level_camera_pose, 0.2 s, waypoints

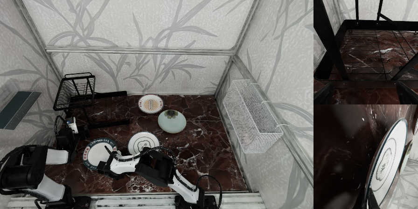R -92 880 360, 38 65 66, 31 -76 57, 6. L -441 812 515, -16 37 91, 98 -4 19, 95. Camera 902, 2 75 66, 100 -3 0
R477720340538565566531424557006 L390703379484537591598496519095

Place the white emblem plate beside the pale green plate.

R477720340537567565532425558000
